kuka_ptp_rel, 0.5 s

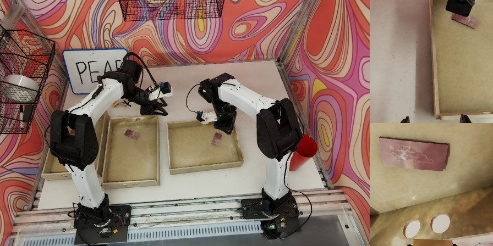R joints 29 113 91 -83 13 -39, 291 -186 95, -12 -31 -94, 94 -35 0, 28. L joints -18 111 91 -54 42 65, 365 70 150, 0 -70 -71, -100 -1 2, 39. Camera -136 -4 870, 51 -1 -86, -5 -100 -2

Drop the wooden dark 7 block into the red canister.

R: PTP_REL {A1 0.13, A2 0.00, A3 0.13, A4 -0.17, A5 -0.05, A6 0.13}
R: GRIP(0.0)
L: GRIP(39.7)
